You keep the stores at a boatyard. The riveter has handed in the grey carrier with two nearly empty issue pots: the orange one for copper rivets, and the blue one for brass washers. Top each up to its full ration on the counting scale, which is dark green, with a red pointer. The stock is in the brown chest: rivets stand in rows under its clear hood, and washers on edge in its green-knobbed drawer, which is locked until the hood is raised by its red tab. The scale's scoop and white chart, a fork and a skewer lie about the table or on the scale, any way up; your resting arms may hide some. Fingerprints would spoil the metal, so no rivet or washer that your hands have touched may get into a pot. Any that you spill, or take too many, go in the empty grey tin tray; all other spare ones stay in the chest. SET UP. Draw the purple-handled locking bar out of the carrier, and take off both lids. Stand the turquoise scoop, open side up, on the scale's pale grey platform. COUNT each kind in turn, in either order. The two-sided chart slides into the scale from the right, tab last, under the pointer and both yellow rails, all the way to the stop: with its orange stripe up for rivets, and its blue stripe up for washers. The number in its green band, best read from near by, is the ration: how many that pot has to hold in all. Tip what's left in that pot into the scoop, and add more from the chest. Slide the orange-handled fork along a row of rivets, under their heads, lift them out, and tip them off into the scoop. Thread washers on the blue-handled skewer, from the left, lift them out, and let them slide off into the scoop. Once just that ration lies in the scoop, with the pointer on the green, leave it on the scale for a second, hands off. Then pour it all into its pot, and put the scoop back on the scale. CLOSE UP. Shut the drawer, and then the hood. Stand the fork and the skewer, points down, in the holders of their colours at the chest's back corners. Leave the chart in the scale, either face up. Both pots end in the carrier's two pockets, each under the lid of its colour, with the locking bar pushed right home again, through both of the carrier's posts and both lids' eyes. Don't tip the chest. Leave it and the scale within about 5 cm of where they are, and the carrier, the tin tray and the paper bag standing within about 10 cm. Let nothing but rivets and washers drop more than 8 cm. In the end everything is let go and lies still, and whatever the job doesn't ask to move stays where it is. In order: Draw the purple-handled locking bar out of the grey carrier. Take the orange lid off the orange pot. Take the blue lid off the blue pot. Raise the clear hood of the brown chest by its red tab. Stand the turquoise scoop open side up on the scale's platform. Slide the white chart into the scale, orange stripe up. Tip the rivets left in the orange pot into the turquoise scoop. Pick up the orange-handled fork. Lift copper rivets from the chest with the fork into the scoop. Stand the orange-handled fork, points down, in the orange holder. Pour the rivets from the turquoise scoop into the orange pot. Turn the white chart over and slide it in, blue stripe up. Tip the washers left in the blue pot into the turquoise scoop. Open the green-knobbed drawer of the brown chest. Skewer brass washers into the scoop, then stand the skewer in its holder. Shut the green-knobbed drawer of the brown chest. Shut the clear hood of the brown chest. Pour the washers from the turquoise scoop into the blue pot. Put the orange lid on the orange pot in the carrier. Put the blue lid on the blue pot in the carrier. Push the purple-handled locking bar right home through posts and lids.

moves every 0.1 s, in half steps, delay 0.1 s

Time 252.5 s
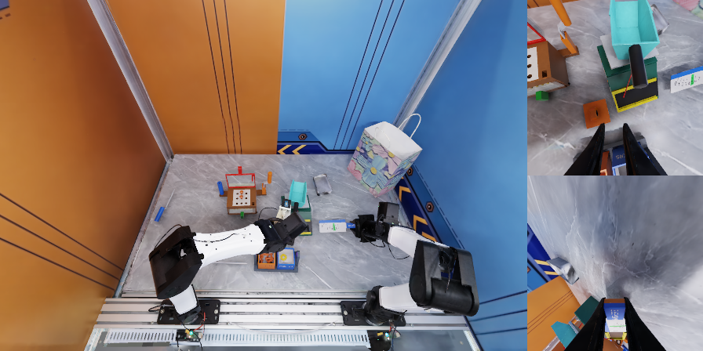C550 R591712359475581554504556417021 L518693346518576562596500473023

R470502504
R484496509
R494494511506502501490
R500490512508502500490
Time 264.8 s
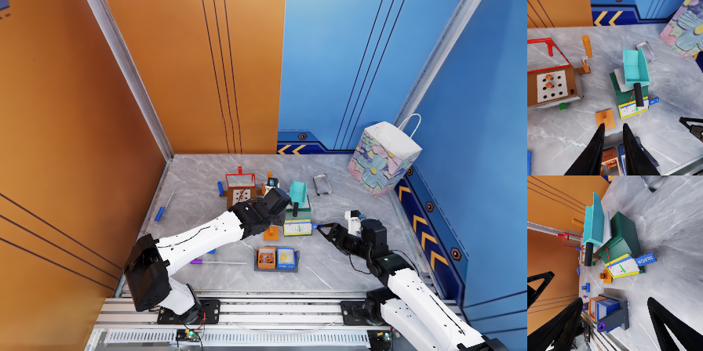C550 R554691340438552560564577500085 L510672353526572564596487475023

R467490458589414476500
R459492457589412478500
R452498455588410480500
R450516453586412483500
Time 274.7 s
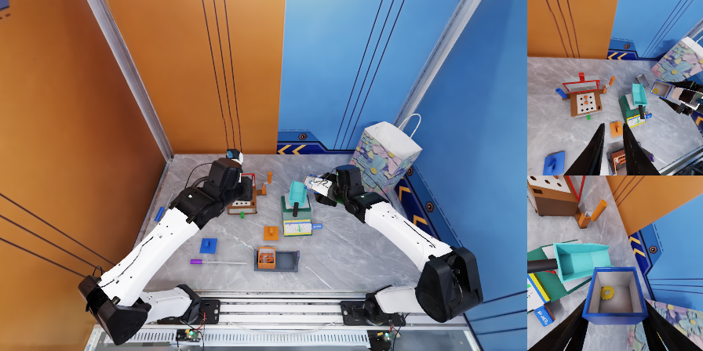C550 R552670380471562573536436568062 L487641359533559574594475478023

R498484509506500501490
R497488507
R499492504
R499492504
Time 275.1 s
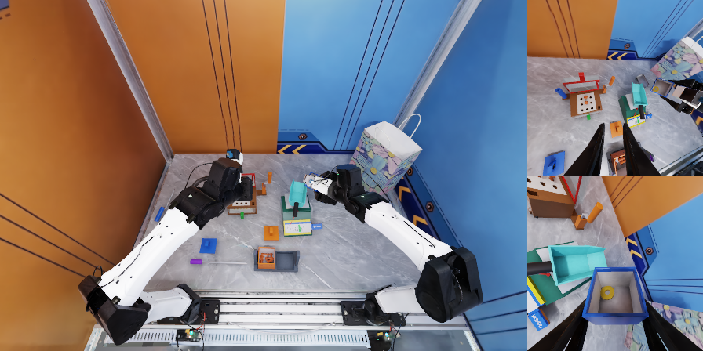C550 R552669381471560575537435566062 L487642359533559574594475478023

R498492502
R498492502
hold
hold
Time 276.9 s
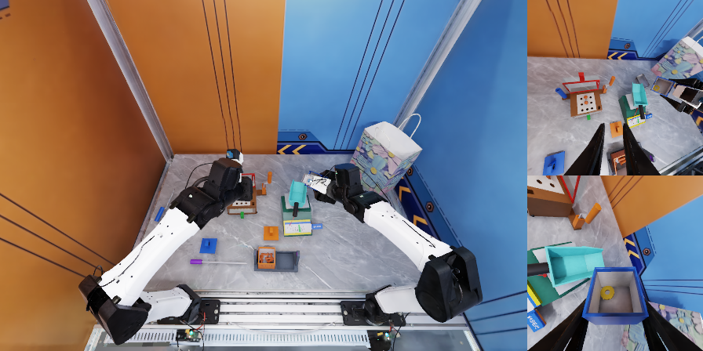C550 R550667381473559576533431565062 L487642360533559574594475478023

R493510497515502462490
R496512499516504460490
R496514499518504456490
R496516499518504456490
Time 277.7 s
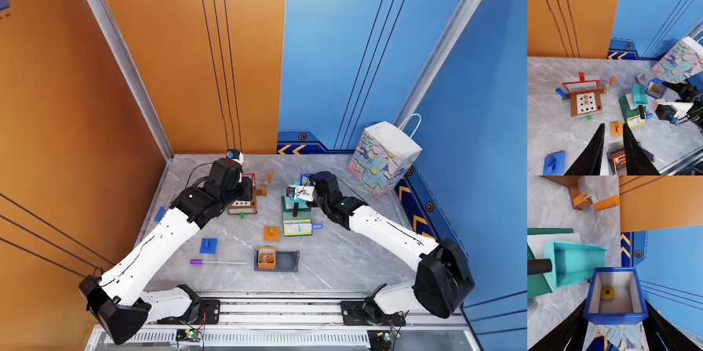C550 R543669380491554584503416555062 L487642360533559574594475478023

R501520496516506458490
R505518495514506460490
R505516495515506462490
R505514495515506464490
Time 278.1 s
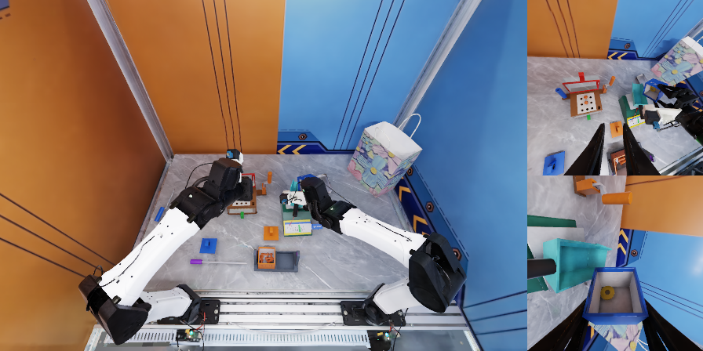C550 R541671379501549587486414549062 L487642360533559574594475478023

R503514495513506465490
R505512493512506467490
R505512493512506467490
R507510493512506467490
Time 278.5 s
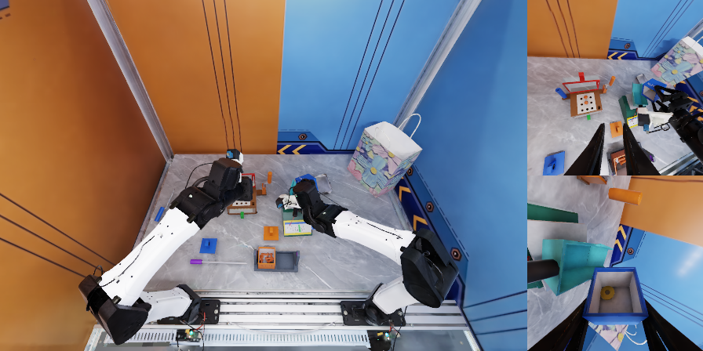C550 R539672379507544590473414544062 L487642360533559574594475478023

R507512493512506467490
R507512493512506467490
R506510491512506467490
R504510491512506467490
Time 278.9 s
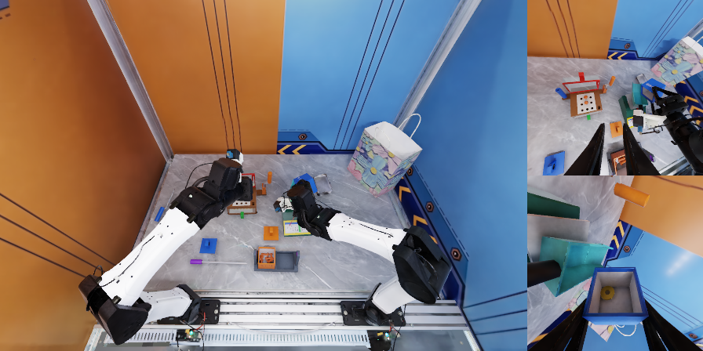C550 R537672379513538592462417540062 L487642360533559574594475478023

R504508491512506469490
R506510491510508469490
R508508490511508471490
R508508488511506471490
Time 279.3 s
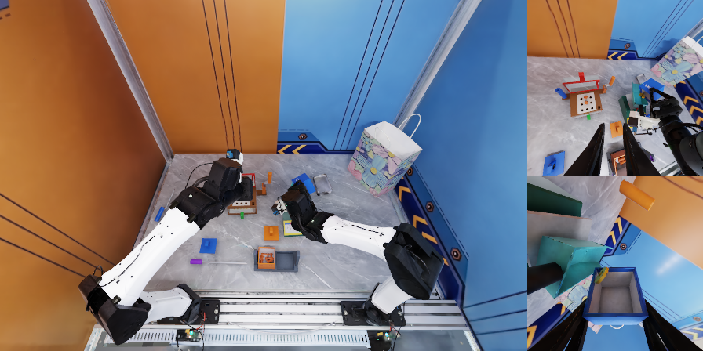C550 R535672378517531594451420535062 L487642360533559574594475478023

R510508490508506478490
R513510491503506483490
R513510491502506489490
R513512491500506492490
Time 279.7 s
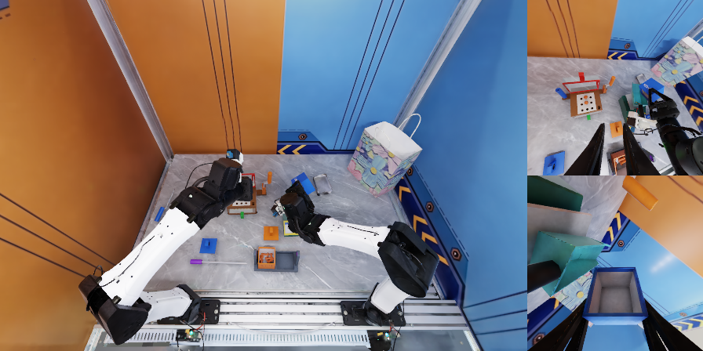C550 R535672378520526594445423533062 L487642360533559574594475478023

R511512492500504492490
R511514492498504492490
R511514492499504494490
R507512494
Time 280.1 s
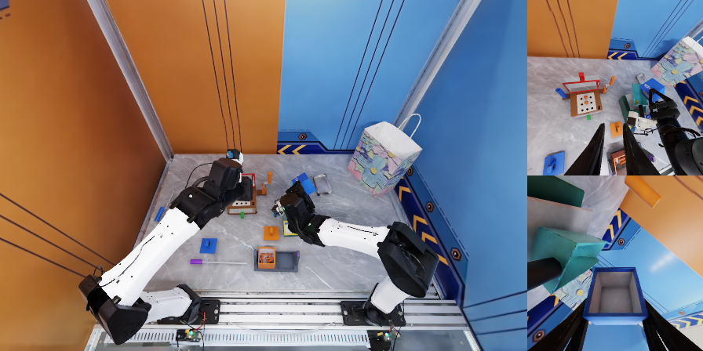C550 R536672378522525594444424533062 L487642360533559574594475478023

R505508497
R502504500
hold
hold
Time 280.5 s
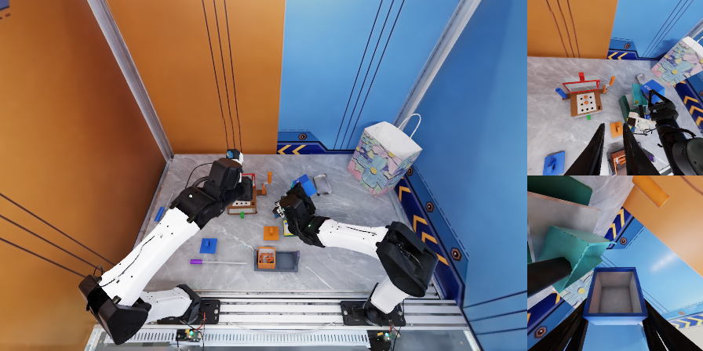C550 R537674377523525594443425534062 L487642360533559574594475478023

hold
R511500504494500520490 L502520491499510504500
R522498508488500539490 L505540483500520508500
R531494510478498564490 L509578465499540515500
R539480512474498583490 L516590450502558518500
R535466511472498595490 L523598440506572519500
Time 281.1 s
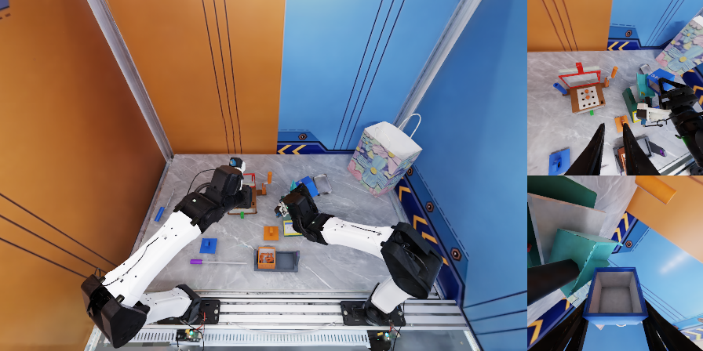C550 R540676378520535592456420540062 L485654357534565569594482471023

R524464509472496602490 L532600438508580519500
R517468505468492602490 L536604438508586519500
R513470502466490605490 L538604437508588519500
R488464472464482603490 L537594442509586516500
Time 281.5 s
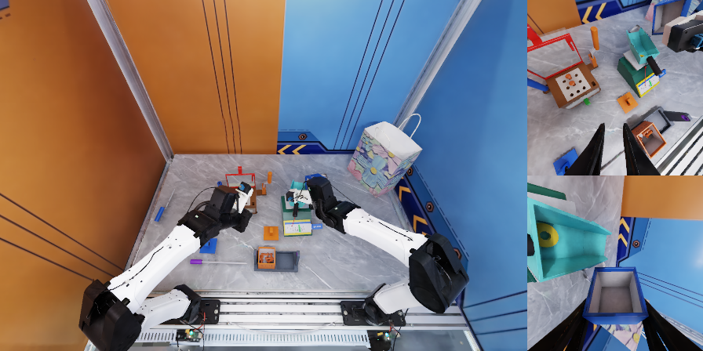C550 R551672382501553585501415553062 L486678346546574550578493438023

R464454442463476601490 L536586446509582515500
R423452393459462598490 L532566457508568509500
R396456358454452597490 L530550465507556505500
R387478335447446590490 L524520477506538499500
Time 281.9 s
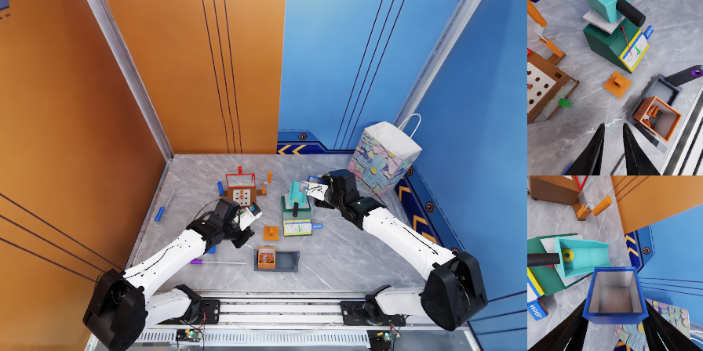C550 R549668375473559576528429565062 L488692340551578535557499418023

R389502322442442585490 L522500485505524495500
R390514318436440578490 L518490490503516493500
R395508315436440576490 L515492491501512494500
R410498345448446566490 L512494489499510494500
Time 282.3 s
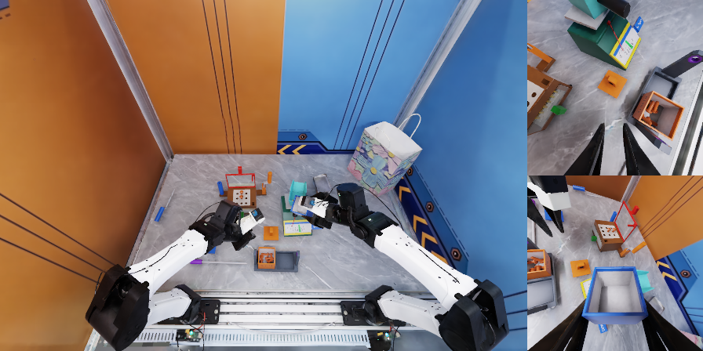C550 R535671352435558550531460586062 L489694339554578532549503413023

R422488377459452557490 L512494489499508494500
R432484404467458549490 L510494490497506495500
R438484413473462546490 L507496493
R450494426477466539490 L505496495
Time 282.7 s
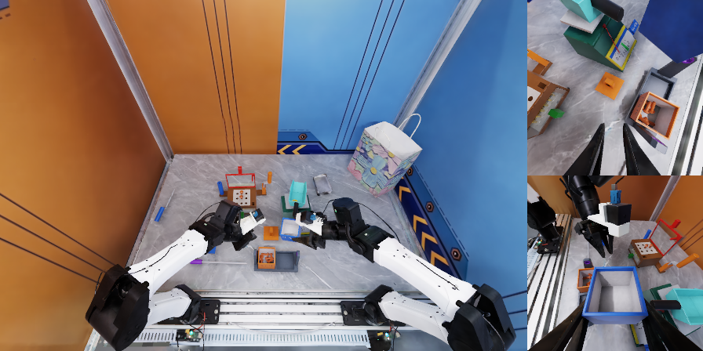C550 R524675334416549524519487597062 L490694338556577530546501411023

R462500442482472532490 L502498498
R471502457487476527490
R473504458491476524490
R483512469494480522490
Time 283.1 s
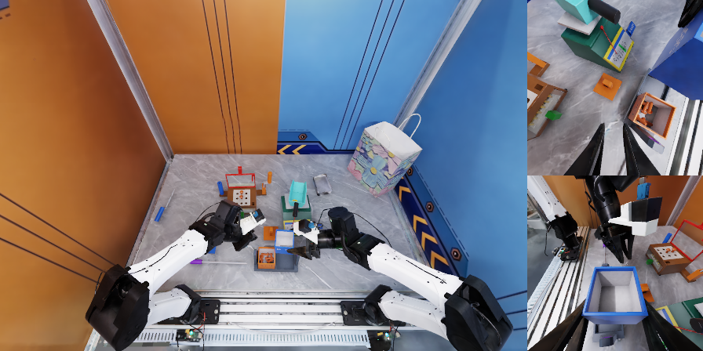C550 R519681327409541511511498599062 L490693338557577529545500411023

R491520477497484517490
R499516484499488515490
R502506487501490514490
R504498489503490514490
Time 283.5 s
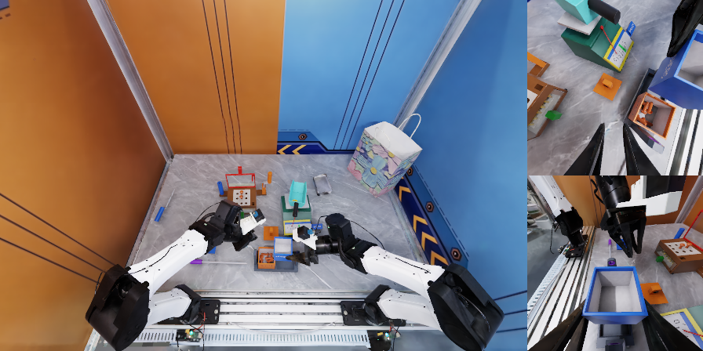C550 R519688324408538506507501600062 L490693338557577529545500411023

R507498493502490512490
R508502490500490510490
R508506488500490510490
R507510486502490508490
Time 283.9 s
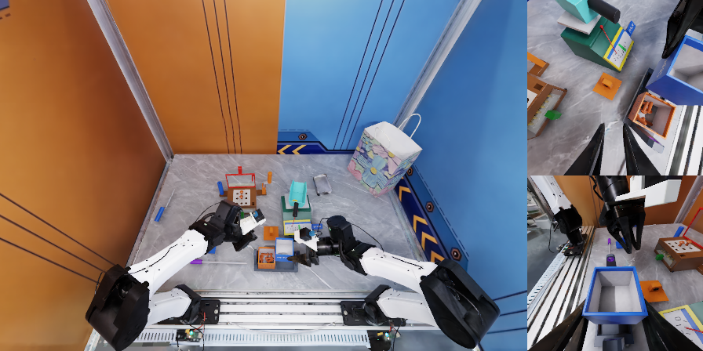C550 R520691325407537507508501600062 L490694337557577529545500411023

R510510488502490508490
R506506489502490510490
R502506489502490510490
R498506488502488510490
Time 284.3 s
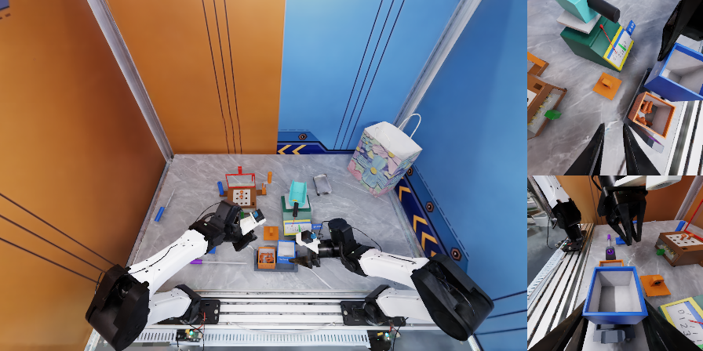C550 R522695324407537507508501600062 L490694337557577529545500411023

R498506490502490510490
R498496490504490509490
R498488490504490509490
R496482491504490509490
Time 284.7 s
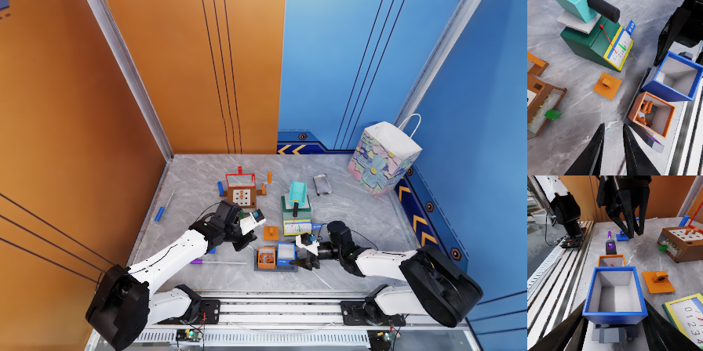C550 R522699324407537507508501600062 L490694337557577529545500411023

R498482490502490510490
R498484488500490508490
R500486488497490507490
R500490488497492507490
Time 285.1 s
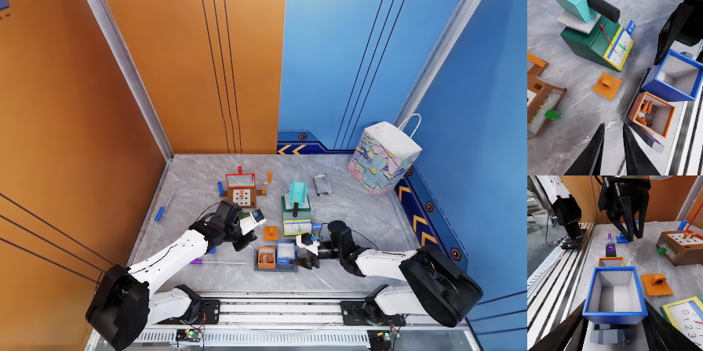C550 R522698324406535506506500600062 L490694337557577529545500411023

R498492490499494504490
R499494494
R499496496
hold
